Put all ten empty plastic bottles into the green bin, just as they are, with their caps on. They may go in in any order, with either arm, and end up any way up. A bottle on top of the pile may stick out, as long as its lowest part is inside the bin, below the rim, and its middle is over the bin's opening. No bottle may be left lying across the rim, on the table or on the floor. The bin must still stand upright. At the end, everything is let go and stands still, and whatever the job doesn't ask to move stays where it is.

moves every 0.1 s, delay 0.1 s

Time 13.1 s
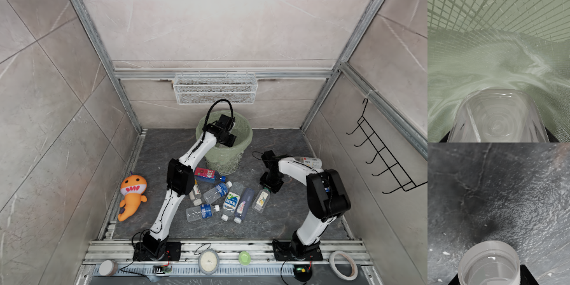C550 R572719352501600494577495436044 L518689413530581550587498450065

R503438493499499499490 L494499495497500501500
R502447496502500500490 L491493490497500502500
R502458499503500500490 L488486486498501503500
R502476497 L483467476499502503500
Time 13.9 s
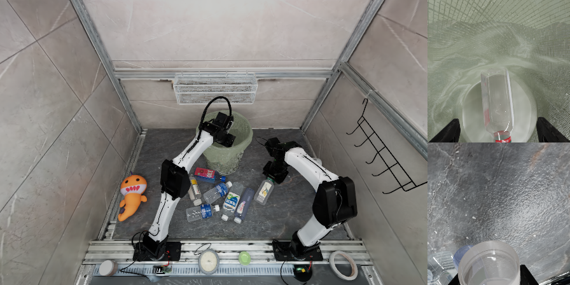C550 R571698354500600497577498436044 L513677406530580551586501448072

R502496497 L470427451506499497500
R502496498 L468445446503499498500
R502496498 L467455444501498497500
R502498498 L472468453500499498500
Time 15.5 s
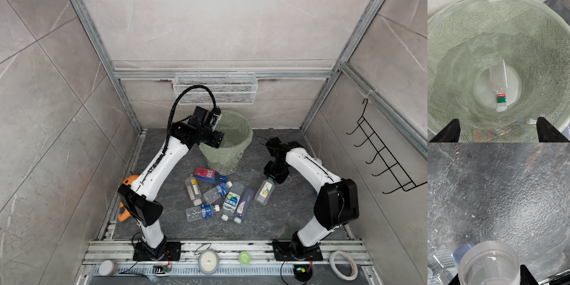C550 R572697354501600499577499436044 L499645382535572560586501449072

hold
L501500502
L501500502
L502500501
L502500501
L501500502
L501500502
hold
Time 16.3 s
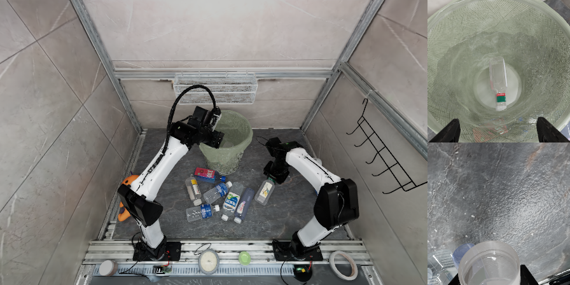C550 R572697354501600499577498436044 L498645382534572560586501449072

L501501501
L501502501
L501502501
R496490502503493501490 L494501495498496499511
R492479504506487503490 L487501488496491498511
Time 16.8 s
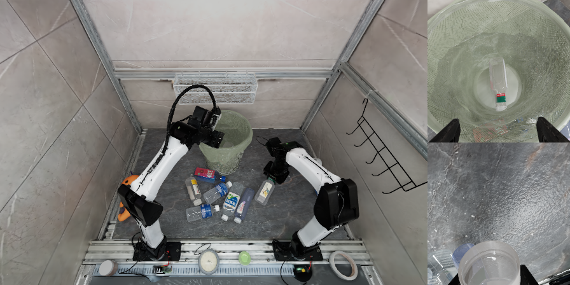C550 R572697354501600498577498436044 L498644382535572560586501450074

R484454512515479505490 L475500472493485495506
R477429521525473507490 L464499457491481493500
R471408531534469507490 L458505447488477491500
R469401533538468507490 L458513445485475489500
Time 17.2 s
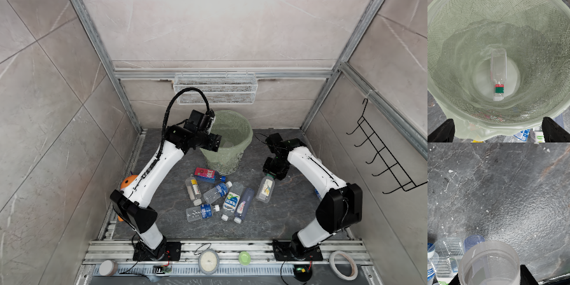C550 R568685358497599512587508452044 L492645375531574560592493461082

R469403533539469504490 L463534453481473492500
R469406534539470502490 L468551461477472495500
R468403536542472500490 L472564471475472500500
R467398537545474499490 L475569475474473502500
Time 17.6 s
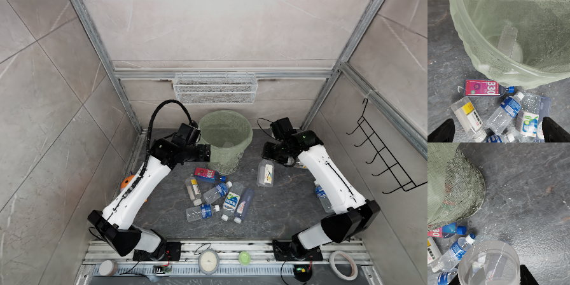C550 R558657367484589543596524486044 L482652361524581554597480487082

R466394538548477498490 L477567479477474505500
R464391539550479498490 L478565481479474506500
R458393544552482499490 L479567483481476509500
R453395548553484501490 L479569483481477511500
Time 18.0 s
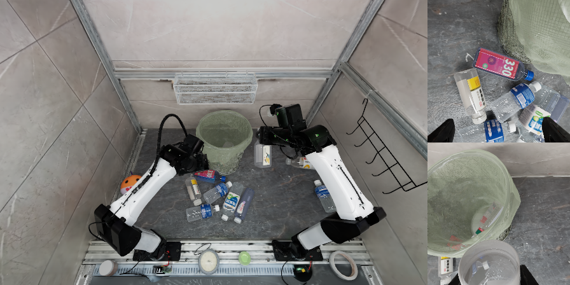C550 R547629376471565571596522519044 L477672355511592538597482515082

R442423554547487503490 L481564484483481512500
R435444559542489505490 L483557485486485513500
R438475555531491506490 L487541487490491511500
R445498549522493507490 L489529488492495509500
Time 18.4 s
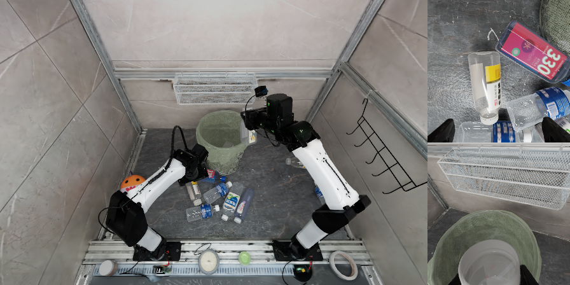C550 R529615391460537584591511539044 L473690351496597522594496534082

R464504534514496506490 L491515491495498506500
R477498521510498506490 L491509492496500505500
R488481510510498506490 L491508491496500505500
R493473504510499506490 L491508491496500505500
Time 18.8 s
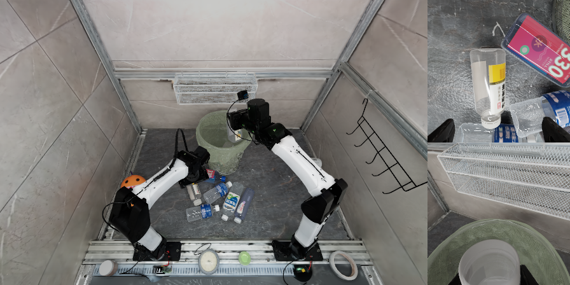C550 R519625401457534584590509543044 L473694351494598520593498536082

R495474503510499506490 L491508491496500505500
R495476503509499505490 L491508491496500505500
R495477503508499505490 L491508491496500505500
R496479502508499504490 L491508491497500505500
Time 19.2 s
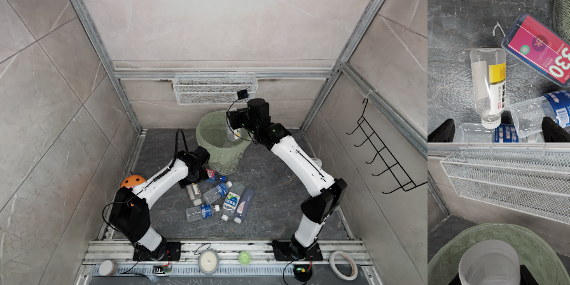C550 R518624401456531584590509543044 L473694350494598519593499536082

R496480502507499504490 L492506493497500505500
R497484501506499503490 L494503495498500503500
R498488501504499502490 L497501497
R499492500
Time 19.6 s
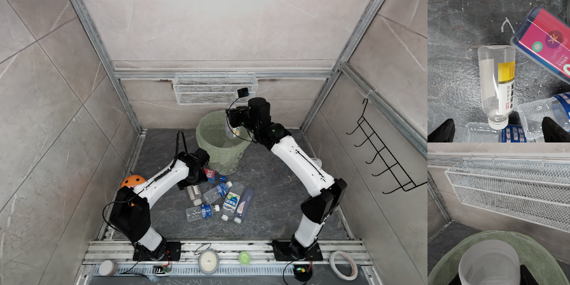C550 R517620402455526586589509544044 L471696349490598517593503536082

R499495499
R500497499
R500498499
hold
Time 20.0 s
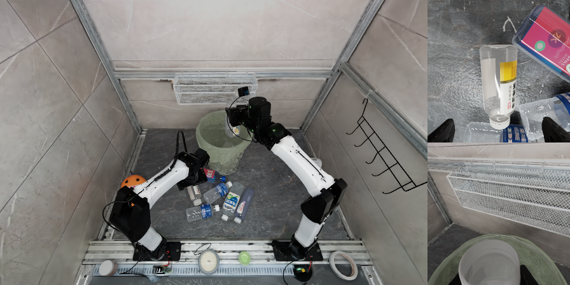C550 R517619402455524586589509544044 L471696348490598516593504536082

hold
hold
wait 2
R501518502493502496490 L503510508503501498500
R503534504488503493490 L505521516505501497500
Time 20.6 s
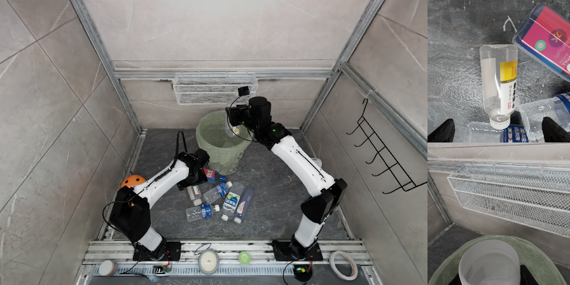C550 R517618402455524586589509544044 L471696348489598516593504536082

R502560509480505488490 L504534519505501497500
R501584513473506484490 L505542521506501497500
R501597517470507481490 L503547518504500498500
R502602516469507481490 L501548516503500498500
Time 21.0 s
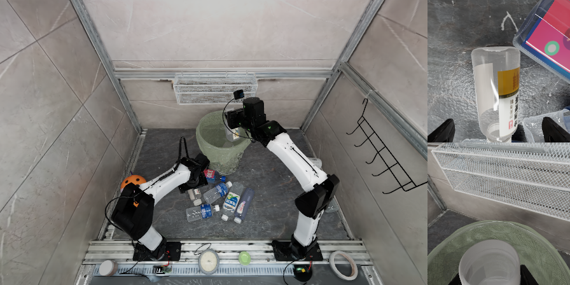C550 R516631405459540582591506542044 L471707349490598517594504535082

R503597514471507482490 L501537515503500498500
R505591513474508483490 L501529513503500498500
R505580511478507485490 L502517511503500498500
R506573510481507487490 L501511508502499499500
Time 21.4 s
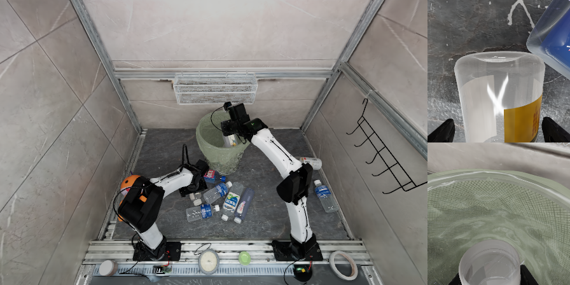C550 R513659413471565570593501537044 L470719350489598516594505535082

R506561507485506490490 L499506506501499499460
R506550505489505492490 L498505504500499500460
R506536503492504494490 L497504502499499500467
R505523504495504496490 L496503500498499501477
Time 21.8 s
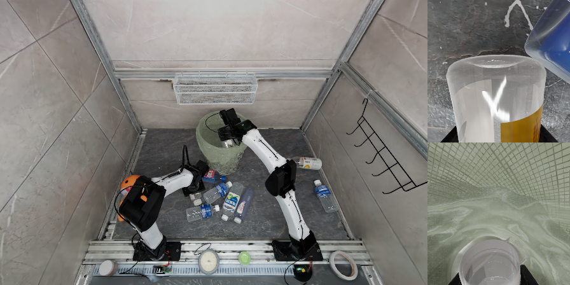C550 R512676416478576561593498536044 L470720350490598517594504535056

R506513503497503498517 L495498497497499501477
R507510501498503498517 L494494494496499502477
R507510498497502497515 L494478490495499502490
R507510496497501496500 L494462488495498503490
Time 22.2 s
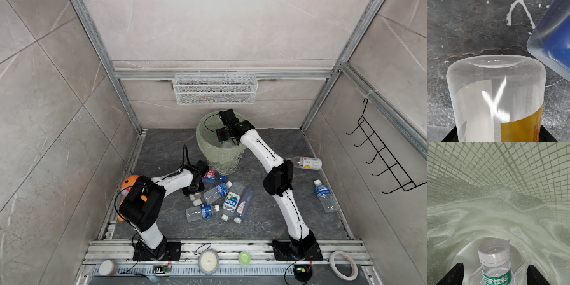C550 R511678417478576561593498535059 L469720349489598516594505535056

R508503489497498495500 L498445492
R508496482497495493500 L500436495500498499490
R510472467499490493500 L503445501502499498490
R510445455502485494500 L505456504504500497490
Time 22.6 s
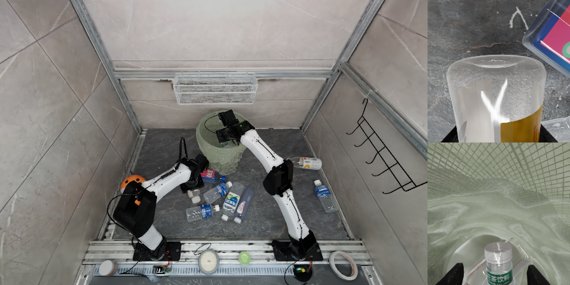C550 R512679416480578559592496538059 L469705349488598515593506536056

R513423443504486500500 L503475502
R516415438504488505500 L502486500
R524430433499494510500 L501491501
R529447434494498512500 L502491503
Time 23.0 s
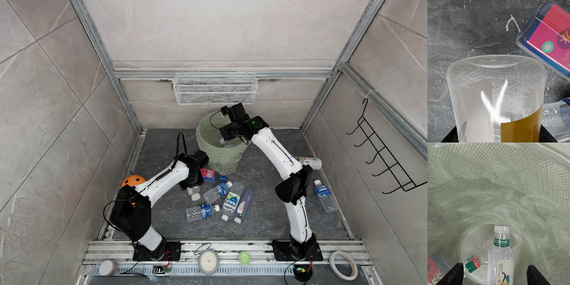C550 R515654401470572562587494548059 L469699348489598515593505535056

R526472449492501508500 L503491504
R521486465494502505500 L503491504
R513503481494502502500 L503492504
R509514489493502499500 L502494503
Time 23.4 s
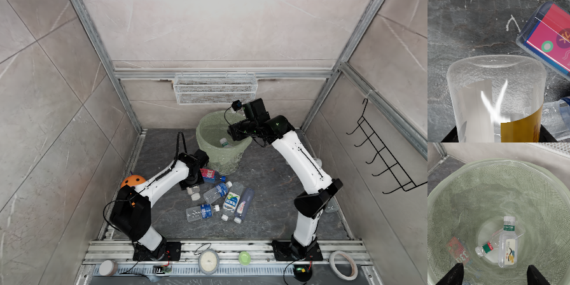C550 R521638387461568563586502550059 L470698348489598516593505535056

R506513495494502499500 L502497502
R506510495495502499500
R506510495495502499500
R506510495495502499500
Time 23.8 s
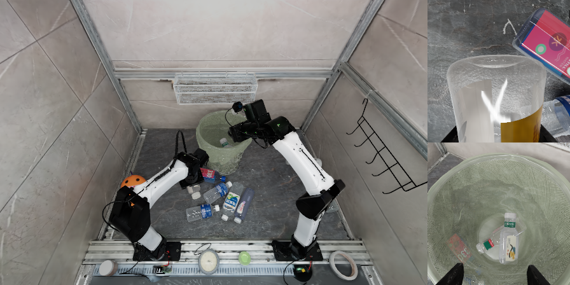C550 R521638386462569562586503550059 L470696349490598517593504536056

R506509496495502499500
R505506497497501499500
R503502498
hold
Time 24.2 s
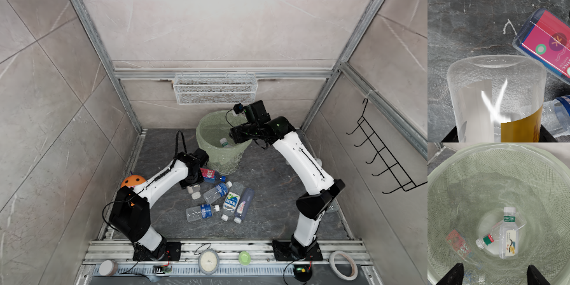C550 R523641385463572559587504549059 L470696349490598517593503536056

R500498498
R500497499
R500497499
R500497499
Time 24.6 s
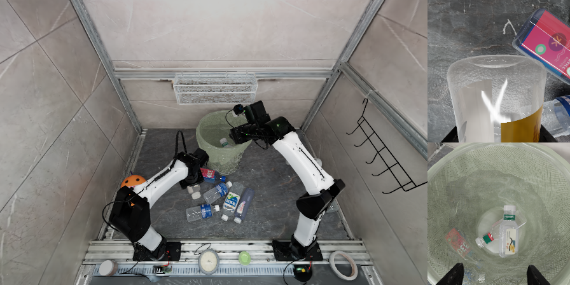C550 R523642385464572559587504549059 L470696349490598517593503536056

R499498500
hold
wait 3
R506500495498504502507 L501490500502496497490
R514501489495507503507 L501479501504491494490
